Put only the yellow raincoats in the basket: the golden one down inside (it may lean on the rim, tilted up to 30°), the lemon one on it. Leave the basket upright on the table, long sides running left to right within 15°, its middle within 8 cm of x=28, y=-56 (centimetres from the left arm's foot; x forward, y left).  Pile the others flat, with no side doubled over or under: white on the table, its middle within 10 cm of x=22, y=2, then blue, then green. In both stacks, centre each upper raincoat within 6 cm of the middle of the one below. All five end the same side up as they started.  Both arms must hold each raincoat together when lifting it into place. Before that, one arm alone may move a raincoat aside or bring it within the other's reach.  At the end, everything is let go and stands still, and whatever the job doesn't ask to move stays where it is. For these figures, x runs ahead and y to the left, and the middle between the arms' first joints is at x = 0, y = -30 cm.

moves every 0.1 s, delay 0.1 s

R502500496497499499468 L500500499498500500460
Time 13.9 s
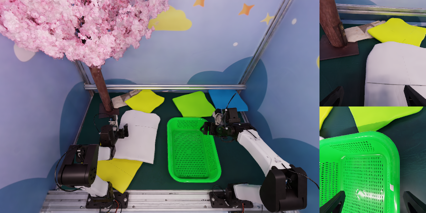C550 R575687362469584545594535499092 L442700381504541591600495498093

R503500493494498497468 L500499499496501500460
R508499482486496494482 L501499497490502500479
R512496475480493490500 L501494498485503500500
R517495466474491487500 L503489498480505500500
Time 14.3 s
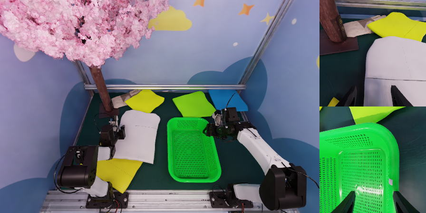C550 R576688359471588538595533498060 L442702380505546588600495498053

R521498456468490484500 L503493494474506500500
R520501454469491485500 L502502486466507501500
R518502456472491487500 L502509479460508500500
R513500466480493491500 L502511475459508500500
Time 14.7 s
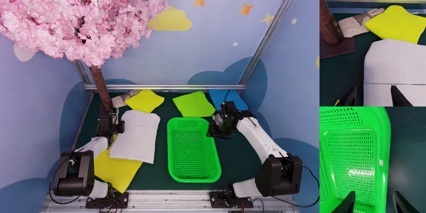C550 R579686353479596516598522498060 L443695383507559581600495494053

R509498477487495494500 L502514472459507500500
R506497487493497496500 L503519470464506499500
R504497493496498497500 L502517471471504499500
R503497496497498498500 L502512475480503499500
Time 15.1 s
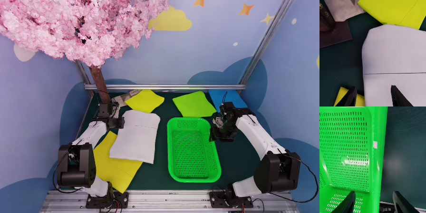C550 R582687346484599500599516500060 L444695381511583555599494490053

R502497497498498499500 L501507482487502499500
R502497498 L500502489493501499500
R501499498 L500500495496501499500
L500498498497501499500
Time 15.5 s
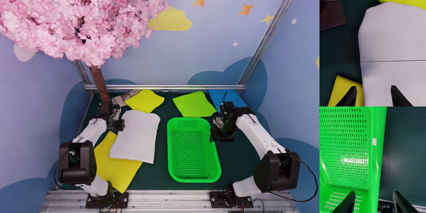C550 R582686345485599499599515501060 L444697376511589545599493489053

L500498499
L500498499
hold
hold
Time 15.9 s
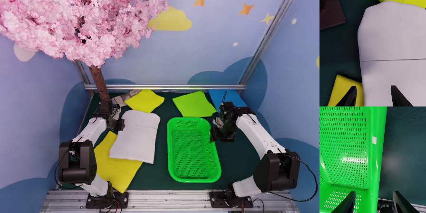C550 R583686344486599498599514502060 L444697376512589543599492489053

hold
hold
hold
hold
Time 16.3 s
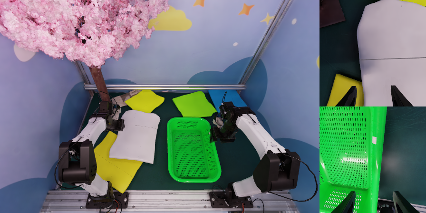C550 R583686344486599498599514502060 L444697375513590542599491488053

R500503501
R500506500501501500500
R500515499500502500500
R499524498
R498533496
R497537498500503500500
R496536500
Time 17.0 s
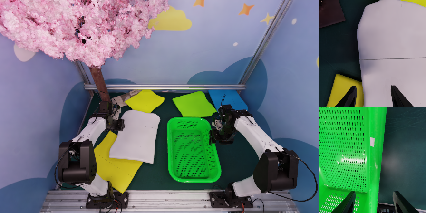C550 R583692344486599497599514501060 L444697375513590542599491488053

R495534502
R495526503
R495520502
R496512501501501500460
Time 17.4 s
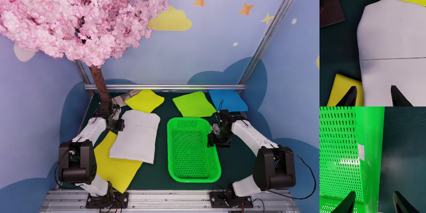C550 R582701344486599498599514499060 L444697375513590542599491488053

R497509499500501500460
R497507497499501500460
R498507495499501499478
R500507494498501498483
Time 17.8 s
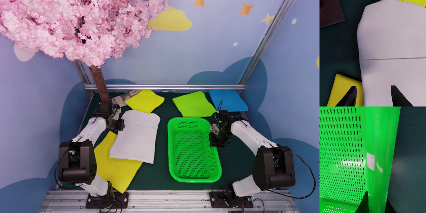C550 R581702345484599500599516499017 L444697375513590542599491488053

R502508494498500497484
R503508494498500497484
R504507495498500496490
R504506495498500496490
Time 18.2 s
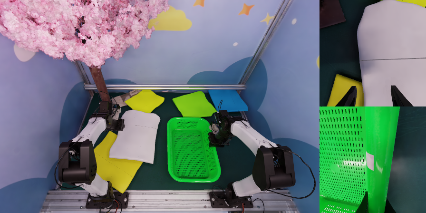C550 R580702345482598500598518499016 L444697375513590543599491488053

R504506494498500496490
R504506494498500496490
R505507495498500496490
R505507495498500496490
R505506495498500496490
R505507495498500496490
R505507494498500496490
R505507494498500496490
R505507494498500496490
R505506495498500496490
R505506495498500496490
R505504495498500496490
R505501495498500496490
R509495496498499496490
R513490499499498496490
R522488503499495496490
R530486505499493496490
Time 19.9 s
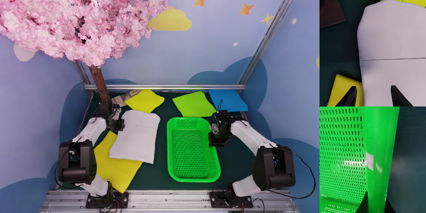C550 R580702345482598500598518499016 L444697375513590543599491488053

R538489509499489496490
R541492512499486496490
R537493519499480497490
R534494524499474497490
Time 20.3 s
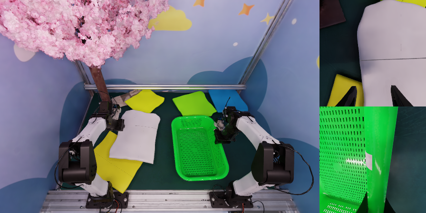C550 R590699350483599499598517506015 L444697375513590543599491488053

R528495532499466498490
R525495537500460498490
R522496538500455498490
R520496537500453498490
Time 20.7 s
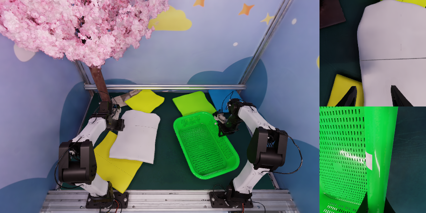C550 R597698362485599495593516532015 L444697375513590543599491488053

R514496532500451498490
R509496527500451498490
R501496518500450498490
R494496513500450498490
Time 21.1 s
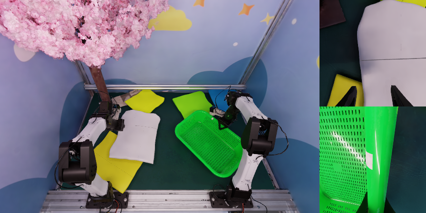C550 R600699374488599490573516567015 L444697375513590543599491488053

R488496510500449498490
R486497511500449498490
R487499510500451499490
R487502509500452499490
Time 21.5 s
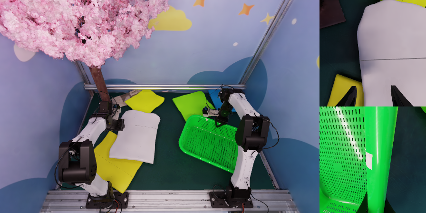C550 R594698378494599486536515592015 L444697375513590543599491488053

R489506506500457499490
R490510506501462499490
R495513506502472499490
R499516507502480500490
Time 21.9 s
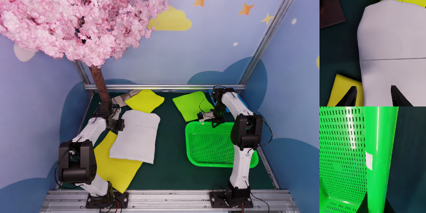C550 R589699378500598483500517598015 L444697375513590543599491488053

R502516508503487500490
R503513512505491501490
R502511515506493501530
R501508518507494501530
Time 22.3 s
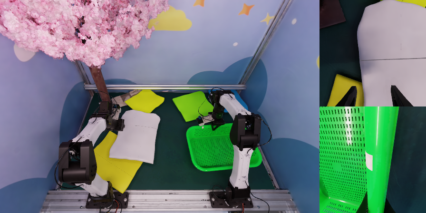C550 R589702375502598479491521597018 L444697375513590543599491488053

R501507517507495502524
R498504506502496503500
R497503502500497503500
R497502500499498503500
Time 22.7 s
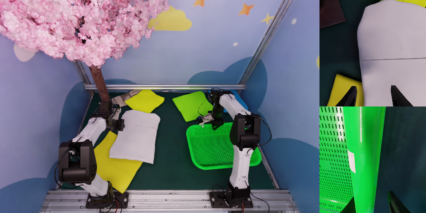C550 R590704380505599486487514598044 L444697375513590543599491488053

R497502499499500503500
R497501499499500503500
R496500499
R497499499
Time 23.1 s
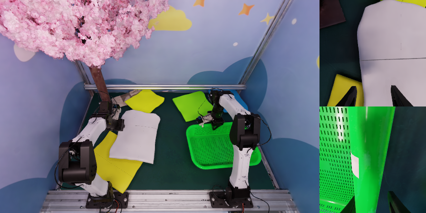C550 R590704380504599486485514598044 L444697375513590543599491488053

R498499499
hold
hold
R501498499
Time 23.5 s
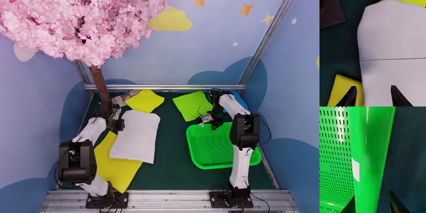C550 R589705380502599486484514598044 L444697375513590543599491488053

hold
R501498499
hold
hold
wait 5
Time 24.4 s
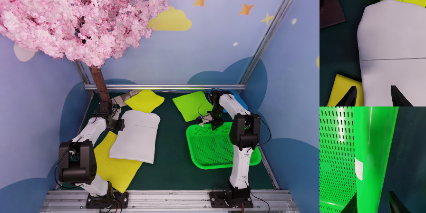C550 R589704380502599485484515598044 L444697375513590543599491488053

hold
R500493501502500500500 L499502501
R500487501 L499505502500501500500
R500469500506500500500 L498507503500502500500
R500451500509500500500 L499509503500504500500
R497436498513502501500 L500507502500504499500
R494424498516504501500 L501505502501504499500
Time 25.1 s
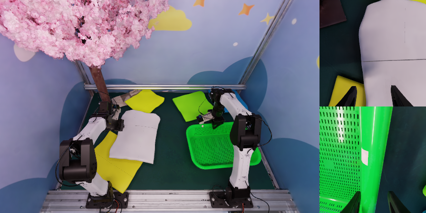C550 R589699380502599488484512598044 L443699376512590542599492488053

R481436495515512502508 L503503501501503499500
R468454492512519504508 L504502500
R449481490508528507500 L504502499
R438498491506535510500 L504503498
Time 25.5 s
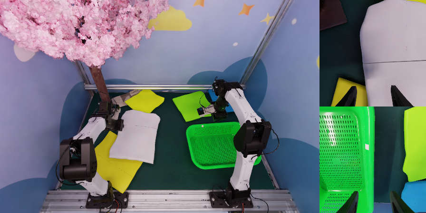C550 R584680380501600503494497600051 L442699377512590543599493487053

R434506492506542512500 L504503498
R432505497509545512500 L504503498
R432500500511548513500 L503503497
R431497503513549514500 L502504497
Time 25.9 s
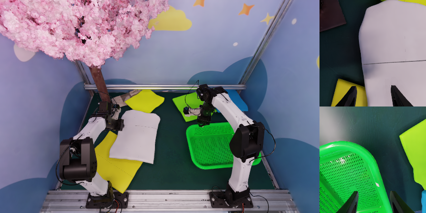C550 R566684375497600503523497597051 L443699377513589543599492486053

R432495503513549514500 L502504497
R433495504513550514500 L501503497
R434493506513550514500
R435493506512550514500
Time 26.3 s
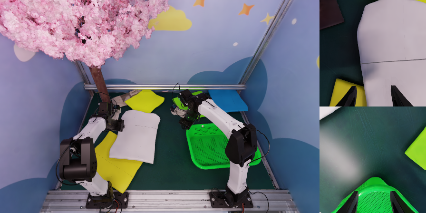C550 R541686371492599514564495577051 L443700376514589543599491485053

R435498508511551514500
R433502511511551513500
R433514511511551513500
R434523509511550513500
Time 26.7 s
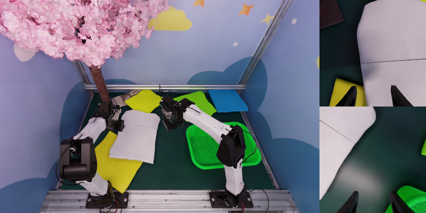C550 R520686368492597524590497543051 L443700376514589542599491485053

R442529509511547513500
R447531511512544512500
R460521513511536511500
R471512515511528509500
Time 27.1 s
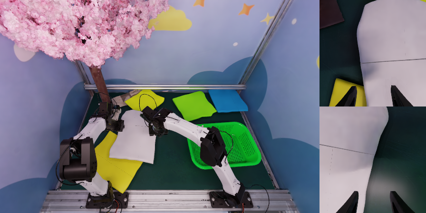C550 R504697366496596529600501510051 L443700376514589542599491485053

R484501514510519507500
R491494514509512506500
R495494513508508504500
R496494513507505503500
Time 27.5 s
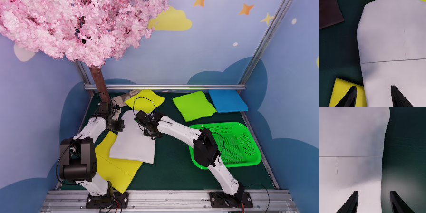C550 R497701366499594534599505489051 L443700376514589542599491485053

R495494512507504503500
R495495512507503503500
R495495510506502502500
R497497507504501501500
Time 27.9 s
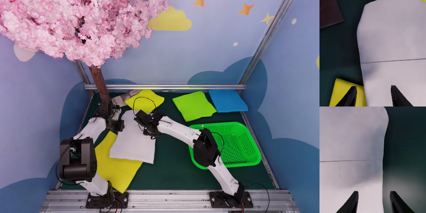C550 R497701368498593537599507486051 L443700376514589542599491485053

R499498504
hold
hold
hold
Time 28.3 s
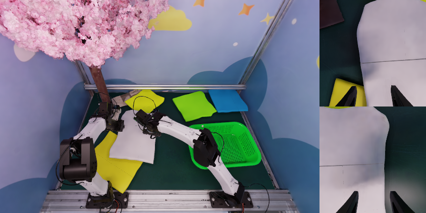C550 R496700369498592540599508486051 L443700376514589542599491485053

hold
hold
R500502499
R500502499
R500502499
R500502499
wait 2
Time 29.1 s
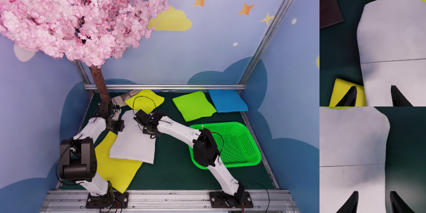C550 R496700370498592540599509486051 L443700376514589542599491485053

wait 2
R502503499 L499503500
R502507499 L499507500
R504517499 L498516500
R506526498499499500500 L497523502501499500500
R507530498 L496528503
R503524500501498503500 L495529505
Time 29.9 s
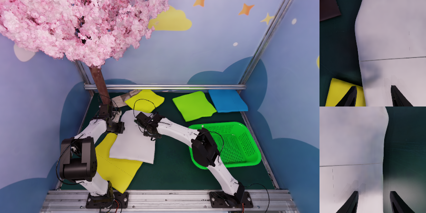C550 R497705369500592539599506485051 L443703375514590541599491485053

R498515503502498505500 L495524507
R496509505503498505500 L495518509503498500500
R497509503501498504500 L496514509503499500500
R501512500 L496512508
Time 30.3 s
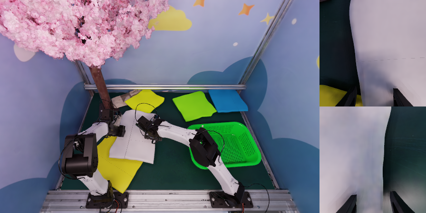C550 R498713369498592540599508486051 L443713374514590541599491486053

R504513498 L496511505
R505514496 L496512502
R507513495497498498500 L496512499
R508513494497498498500 L496512498
